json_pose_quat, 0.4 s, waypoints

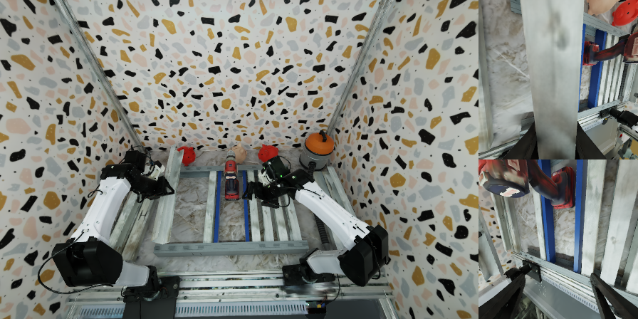R 239 -111 214, 21 52 -83, -9 -83 -54, 94. L 298 236 222, 25 -41 -88, -2 -91 41, 33. Camera -144 -22 891, 67 -5 -74, -9 -100 -1
{"right": {"position": [0.239, -0.111, 0.214], "rotation": [0.279, -0.953, 0.072, -0.089], "gripper": 0.094}, "left": {"position": [0.298, 0.236, 0.222], "rotation": [0.211, 0.969, 0.015, 0.125], "gripper": 0.033}}

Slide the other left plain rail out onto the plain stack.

{"right": {"position": [0.262, -0.114, 0.285], "rotation": [0.472, -0.870, 0.073, -0.125], "gripper": 0.093}, "left": {"position": [0.286, 0.154, 0.282], "rotation": [0.413, 0.904, 0.045, 0.104], "gripper": 0.000}}
